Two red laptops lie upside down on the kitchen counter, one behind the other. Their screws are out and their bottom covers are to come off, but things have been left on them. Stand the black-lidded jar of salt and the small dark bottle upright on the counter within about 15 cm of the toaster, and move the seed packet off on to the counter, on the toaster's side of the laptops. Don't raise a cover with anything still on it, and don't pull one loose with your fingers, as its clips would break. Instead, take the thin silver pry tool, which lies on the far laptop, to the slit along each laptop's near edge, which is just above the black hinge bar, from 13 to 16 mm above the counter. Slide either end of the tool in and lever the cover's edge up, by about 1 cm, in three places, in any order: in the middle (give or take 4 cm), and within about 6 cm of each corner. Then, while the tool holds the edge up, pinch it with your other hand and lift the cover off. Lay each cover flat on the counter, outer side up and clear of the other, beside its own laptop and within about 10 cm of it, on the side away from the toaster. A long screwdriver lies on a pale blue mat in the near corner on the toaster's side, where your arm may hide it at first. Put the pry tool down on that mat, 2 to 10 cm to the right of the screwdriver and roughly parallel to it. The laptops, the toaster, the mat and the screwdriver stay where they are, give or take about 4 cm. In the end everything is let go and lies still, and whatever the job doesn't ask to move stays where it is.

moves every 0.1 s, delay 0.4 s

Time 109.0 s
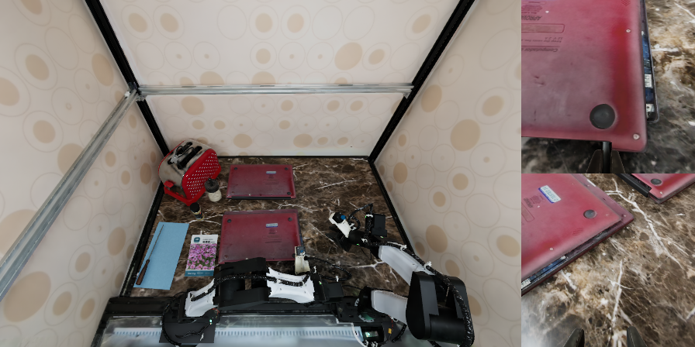C551 R570712343436559549561500579033 L535723313495569572600499508005

R506493505508497487500 L500494498482500499495
R510490508512496481500 L502491496476501498495
R513487511514496477500 L502489494472501497495
R513487512514496476500 L503490491475501496495
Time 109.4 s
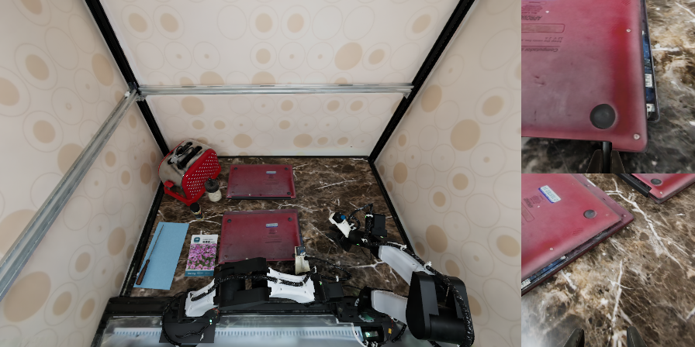C551 R570712343436559549561500580033 L535723313494569572600499508005

R514489511514496475500 L503491488477501496495
R515489510514496474500 L504493485482502497495
R515488511514496474500 L504494482484502497495
R515486512514496474500 L505495479486502496495
